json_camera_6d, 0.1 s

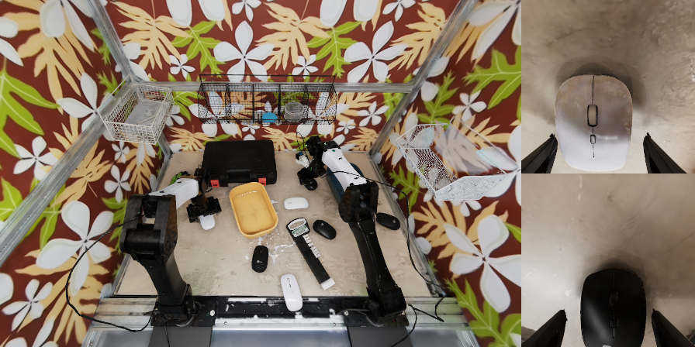R 232 29 958, -8 51 86, 84 -42 33, 80. L -228 185 839, 0 62 78, 92 -32 25, 77. Camera 795, 0 -63 -78
{"right": {"position": [0.232, 0.029, 0.958], "rotation": [-0.532, -0.750, 0.394, 0.843, -0.424, 0.331], "gripper": 0.080}, "left": {"position": [-0.228, 0.185, 0.839], "rotation": [-0.402, -0.718, 0.569, 0.916, -0.315, 0.249], "gripper": 0.077}}

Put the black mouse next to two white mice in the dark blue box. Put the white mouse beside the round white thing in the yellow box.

{"right": {"position": [0.237, 0.039, 0.963], "rotation": [-0.532, -0.737, 0.417, 0.843, -0.414, 0.344], "gripper": 0.080}, "left": {"position": [-0.230, 0.189, 0.842], "rotation": [-0.408, -0.711, 0.573, 0.913, -0.316, 0.258], "gripper": 0.077}}
